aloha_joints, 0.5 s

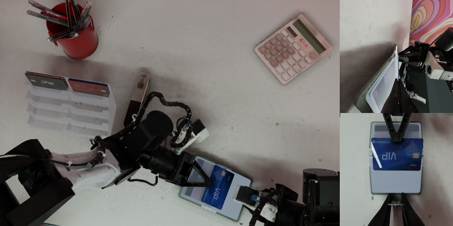R joints 11 73 21 -22 -34 -62, 177 -172 21, 12 60 -79, 98 -22 -1, 21. L joints -43 115 44 31 55 -56, 202 -65 49, -23 -90 -37, -7 -36 93, 0. Camera 158 -5 817, 23 6 -97, 18 -98 -1
[-0.744, 2.005, 0.764, 0.545, 0.965, -0.981, 0.00, 0.195, 1.266, 0.360, -0.379, -0.588, -1.078, 0.23]

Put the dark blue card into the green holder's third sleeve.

[-0.767, 2.031, 0.770, 0.579, 0.944, -1.004, 0.00, 0.200, 1.261, 0.356, -0.374, -0.595, -1.078, 0.00]
